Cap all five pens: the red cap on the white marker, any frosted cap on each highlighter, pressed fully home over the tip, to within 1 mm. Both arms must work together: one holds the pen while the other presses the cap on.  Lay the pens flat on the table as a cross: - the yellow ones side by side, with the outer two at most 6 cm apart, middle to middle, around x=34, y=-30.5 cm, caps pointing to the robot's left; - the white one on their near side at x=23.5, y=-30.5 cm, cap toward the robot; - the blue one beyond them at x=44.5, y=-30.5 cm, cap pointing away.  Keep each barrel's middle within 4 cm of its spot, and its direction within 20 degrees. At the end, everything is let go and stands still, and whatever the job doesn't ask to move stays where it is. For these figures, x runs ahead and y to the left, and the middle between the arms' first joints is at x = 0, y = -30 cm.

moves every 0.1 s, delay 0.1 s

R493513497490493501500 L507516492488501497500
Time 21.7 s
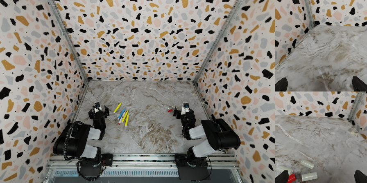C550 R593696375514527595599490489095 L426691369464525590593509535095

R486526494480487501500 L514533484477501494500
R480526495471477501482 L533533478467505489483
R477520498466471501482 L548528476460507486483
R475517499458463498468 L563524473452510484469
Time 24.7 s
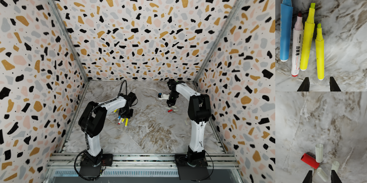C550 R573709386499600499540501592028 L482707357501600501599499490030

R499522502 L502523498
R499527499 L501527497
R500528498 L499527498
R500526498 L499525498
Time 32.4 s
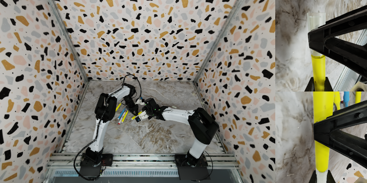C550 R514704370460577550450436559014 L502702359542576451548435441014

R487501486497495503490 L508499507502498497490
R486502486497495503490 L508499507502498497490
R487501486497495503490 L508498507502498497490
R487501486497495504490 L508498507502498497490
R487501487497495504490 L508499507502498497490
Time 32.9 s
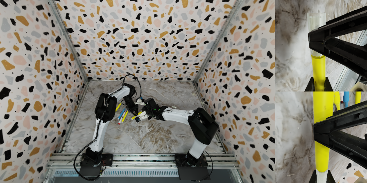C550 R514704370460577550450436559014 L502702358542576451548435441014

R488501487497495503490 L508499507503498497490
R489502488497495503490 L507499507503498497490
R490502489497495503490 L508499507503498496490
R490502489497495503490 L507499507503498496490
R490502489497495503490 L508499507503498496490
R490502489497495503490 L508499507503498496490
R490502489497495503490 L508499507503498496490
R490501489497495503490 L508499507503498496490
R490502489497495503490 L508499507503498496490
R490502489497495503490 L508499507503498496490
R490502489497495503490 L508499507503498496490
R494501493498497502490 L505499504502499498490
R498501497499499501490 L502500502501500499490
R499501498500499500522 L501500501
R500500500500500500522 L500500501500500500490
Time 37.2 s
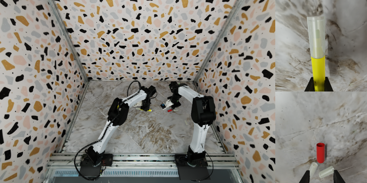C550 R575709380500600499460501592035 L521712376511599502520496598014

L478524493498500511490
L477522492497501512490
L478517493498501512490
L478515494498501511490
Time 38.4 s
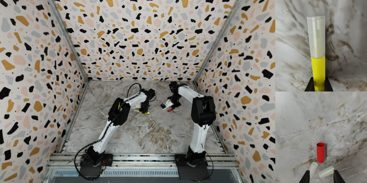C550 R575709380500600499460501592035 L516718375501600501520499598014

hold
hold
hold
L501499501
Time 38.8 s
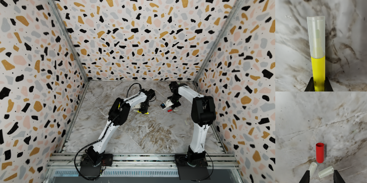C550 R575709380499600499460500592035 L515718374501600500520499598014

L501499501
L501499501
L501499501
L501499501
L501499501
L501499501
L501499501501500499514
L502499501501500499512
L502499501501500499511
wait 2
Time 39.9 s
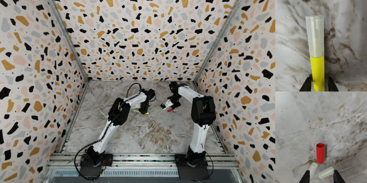C550 R575709380499600499460500592035 L515718375501600501520499598025

hold
L500494499
L500489499
L500478499
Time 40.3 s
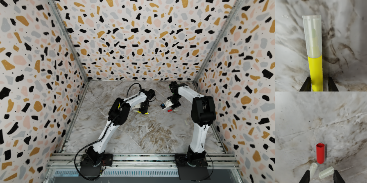C550 R575709380499600499460500592035 L515718375501600501520499598025

L500468499
L500460500500502500500
L498458499501503499500
L487467493501519500500
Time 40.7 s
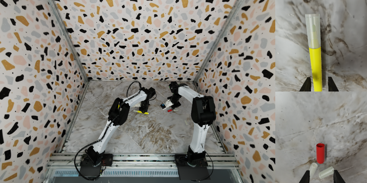C550 R575709380499600499460501592035 L516712375502600501521498598025

L477477488502535500500
L461481481503551500500
L453482480505561498500
L447484478505571497500
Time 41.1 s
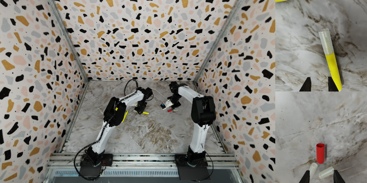C550 R575709380499600499460501592035 L503710367498600496556504583025

L445486478506577496500
L445489478506579496500
L444492476506579497500
L450493479506572497500
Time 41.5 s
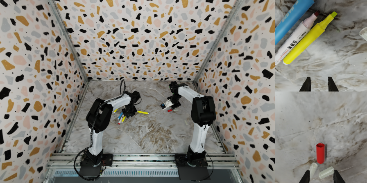C550 R575709380499600499460501592035 L482708356498600494596503527025

L455494482506566497500
L467494490506550497500
L476495494505537498500
L489495501505523498500
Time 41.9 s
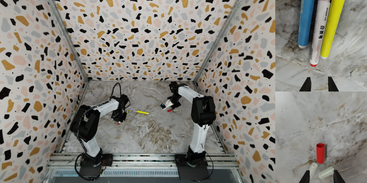C550 R575709380499600499460501592035 L468708349499600496597500477025

L497496504505514499500
L501495506505508499500
L501495507504504499500
L501495506504502499500
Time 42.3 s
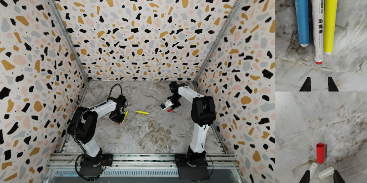C550 R575709380499600499460500592035 L466708348499600496594499467025

L501495506504501499500
L501495505504501499500
L500496504
L500499502
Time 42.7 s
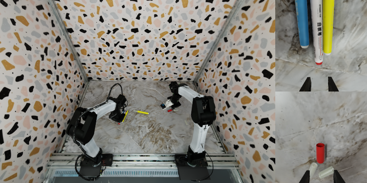C550 R575709380499600499460500592035 L467707350501600500594499465025

hold
hold
hold
hold
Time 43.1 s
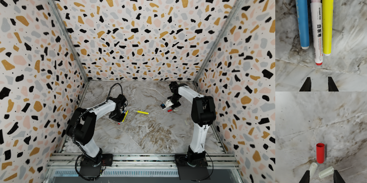C550 R575709380499600499460500592035 L467707350501600500594499465025

R501502501 L500503501
R501505501 L500505503501500500500
R501510502 L500511503
R501516502501501500500 L499517503
R501521503 L499521503
R501525503 L500524504
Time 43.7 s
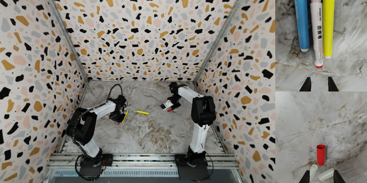C550 R575712379499600499460500592035 L467710350502600501594499465025

R501525504 L500525503
R501526504 L500524502
R501524502499500500500 L500520502499500501500
R501523502 L500516503
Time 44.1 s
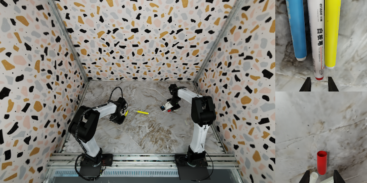C550 R575715379499600501460498592035 L467715350501600501594499465025

R501520501497501500500 L502511506
R502518500496501499500 L502507508
R502516499496501499500 L503505511
R502514499497500500500 L505502515
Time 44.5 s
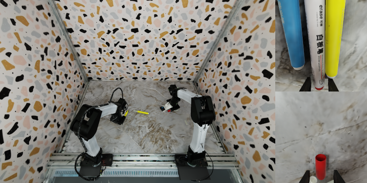C550 R575717379499600501460498592035 L467719350501600499594499465025

R502513500 L506500518
R502513500 L506499517
R501512500 L503500511
R501507500 L501501506
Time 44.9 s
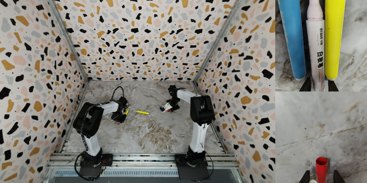C550 R575720379499600499460501592035 L469718355502600501594499465025

R500502501 L500501503
L500501503
L500501503
L500501503
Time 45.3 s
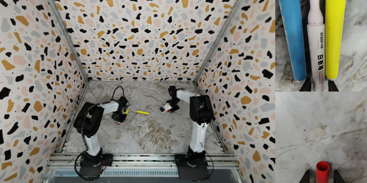C550 R575721379499600499460501592035 L469718355501600501594499465025

L500501502
hold
hold
hold
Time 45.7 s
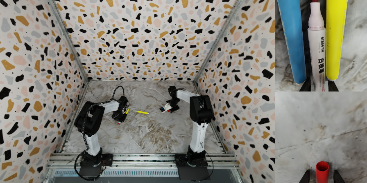C550 R575721379499600499460501592035 L469719356501600500594499465025

hold
hold
R500499500500500500465 L500500500500500500475
R500499500500500500465 L500500500500500500475
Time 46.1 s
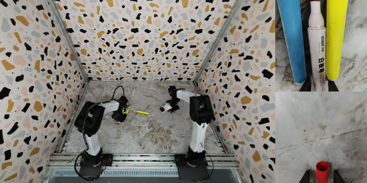C550 R575721379499600499460501592015 L469719355501600500594499465015

R500499500500500500486 L500500500500500500486
R500499500500500500486 L500500500500500500487
R500499501500500500486 L500500500500500500487
R500493500 L500494500
R500488500 L500489500
R500477500 L500478500
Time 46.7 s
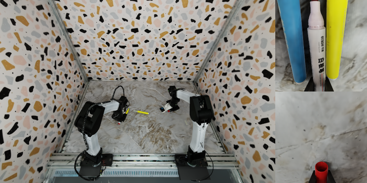C550 R575720379499600499460501592015 L469718355500600499594499465015

R500468500 L500469500
R498462499501500500490 L501462499501500498490
R496458497503500501490 L503459499501501497490
R477464498510497504490 L513467494497507490490
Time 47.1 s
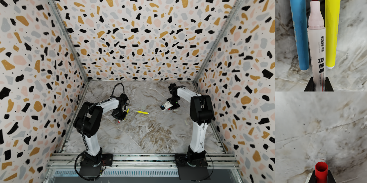C550 R575713380499600499460500592015 L469710357500600500594499465015

R458472501517494508490 L523477490493514483490
R434480502526491513490 L536484485487521475490
R416485505531489518490 L545487483482526469490
R407484507535488522490 L552489483478528466490
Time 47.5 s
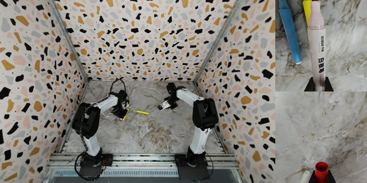C550 R561708377490599514451483586015 L476704356516598490586481452015

R403480512538489525490 L553491481475528466490
R408479510535491525490 L549491481475525469490
R414477508532492525490 L545488483476522472490
R435478508524495520490 L535488485482516479490
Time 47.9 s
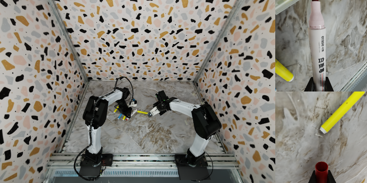C550 R534710374470588536445453569015 L490705357535586464563449441015

R454479506517498515490 L526489487487511485490
R472478508512501511490 L517489485491506490490
R484482508509502509490 L513490487493503493490
R491485507507503506490 L509492488494501495490
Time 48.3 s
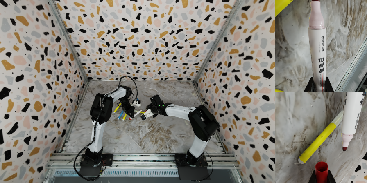C550 R524708374461581543447442562015 L494704356539580455553440440015

R493487507506502505490 L508493489495501496490
R493486507506502505490 L508494490495501496490
R493486506506502505490 L508494491496501496490
R493486506506502505490 L507495492496500496490
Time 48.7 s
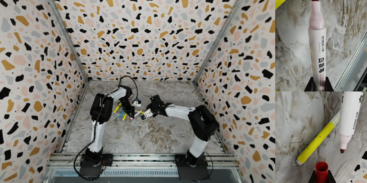C550 R523707374460581543447441561015 L495703355540578453551438441015

R495488505505502504490 L505497495497500497490
R496490504504502503490 L502499497
R498493503503501502490
R499497501
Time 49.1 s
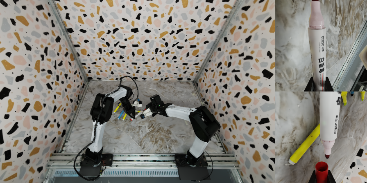C550 R522704376458577548451437559015 L497703354542576451550435442015

hold
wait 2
R498500498
R496499497 L500501500
R493499495
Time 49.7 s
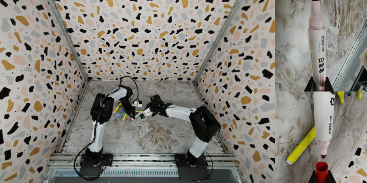C550 R521704376458577548451436559015 L497703354542576451550435442015

R492499494
R492499494
R492499493
R493499494
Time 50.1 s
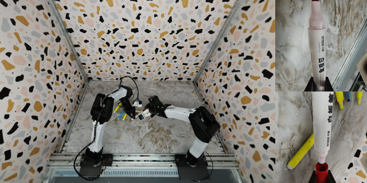C550 R518704373458577548450436559015 L497703354542576450549435443015

R494499494
R492499493500500500490 L501500503501499500490
R489499491499499501490 L502500504502499499490
R487499489499498501490 L504500506503499498490
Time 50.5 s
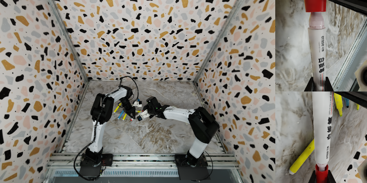C550 R515704371457577548450436558015 L497703354542576450549435443015

R486499488499497502490 L506499508504499497490
R487499488498497502490 L507499509505499497490
R485499486498496503490 L508499510505499496490
R485499487497495503490 L508499510505499496490
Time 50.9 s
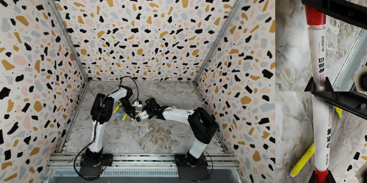C550 R515704370458577549450436559015 L497703354542576450549435442015

R485498487497495503490 L508498510505498496490
R486498488498494503490 L509498510505498496490
R486498488498494503490 L509498510504498496490
R486498488498494503490 L509498510504498496490
R486498488498494503490 L509498510504498496490
R486498489498494503490 L508498510504498496490
R486498489498494503490 L508498510504498496490
R487499489498495503490 L508498509504498496490
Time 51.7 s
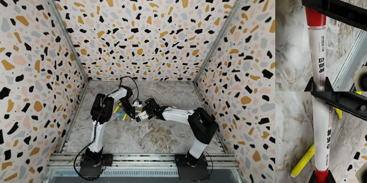C550 R514704369458577549450436559015 L497703353542576450549435442015

R488499491498495503490 L508498510505498496490
R489499491498495503490 L508498509504498496490
R489499491498495503490 L508498509504498496490
R489499491498495503490 L508498509504498496490
R489499491498495503490 L508498509505498496490
R489498491498495503490 L508498510505498496490
R489499491498495503490 L508498510504498496490
R489499491498495503490 L508498510505498496490
R489498491498495503490 L508498510505498496490
R489498491498495503490 L508498510505498496490
R493499494499497502490 L505499506503499498490
R497500498500499501490 L502499502501500499490
R498500499500499500515 L501500501
R500500500500500500515 L500500500500500500490
R502499500500500500513
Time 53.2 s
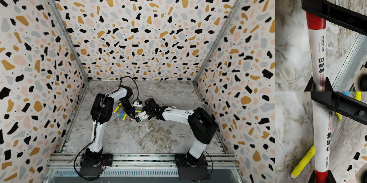C550 R511704367456577546449436558028 L498703355544576453548436441015

R514499510501504499500 L495499494497501502490
R527495519502507498500 L492499490496501503490
R534494522502508497500 L489499487496502504490
R540494523502508496500 L487499485496502504490
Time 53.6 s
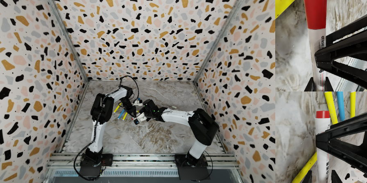C550 R509702365451575544450435556029 L499703357546576455547436440015

R542496521502507494500 L484499483495502505490
R542503517500508492500 L484498482495501505490
R541508514498509491500 L484496483495501504490
R551514514493516488500 L485494484496502504490
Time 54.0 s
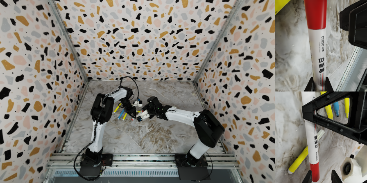C550 R515698368451574546451433557029 L498705355545576453548435441015

R561518516489523485500 L486492486497502504490
R578519521484533483500 L486491485498508505490
R588516526481540482500 L484492482499515507490
R598514530477546483500 L486493482503528510490
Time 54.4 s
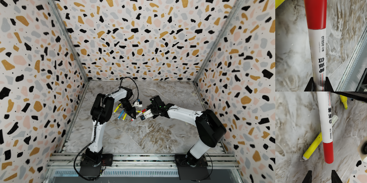C550 R528701370466584543459446573029 L498705355544576453546435439015

R605520527473550483500 L488495483506540512490
R610527522468551484500 L492501482509553514490
R612529516465551486500 L490507481511561515490
R607526513465549490500 L490508483515568514490
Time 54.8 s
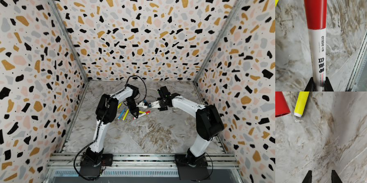C550 R553702381488595531495469595029 L504704356523586454520449416015

R599521513468546494500 L493505484517574511490
R587520506471539496500 L495502489519577507490
R577520500473534498500 L494503495520577505490
R558519493478524498500 L494503498519574502490
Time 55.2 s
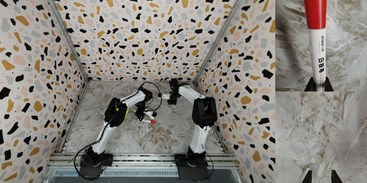C550 R576705391495599514534488593029 L513707350495595469457470415015

R544516490483516497500 L495501500519572498490
R532514485486510496500 L494495501516564496490
R526512485488507496500 L497490504515558494490
R524513486489505495500 L495493506512545496490
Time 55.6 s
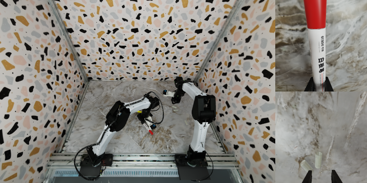C550 R581705392494599508544495590029 L517710347491599489413487453015

R524514487490504495500 L490499503509535499490
R524514488490504495500 L486506502506523503490
R524514489491504494500 L484508502504514505490
R522512490492504495500 L484508502504509506490
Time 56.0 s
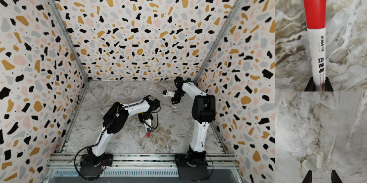C550 R582707391494600505545498589029 L518713347496600496403495475015

R518507492494503495500 L482510501503506507490
R511501495497501496500 L480511499502505508490
R505499498 L479512498502504509490
L478510497501504509490
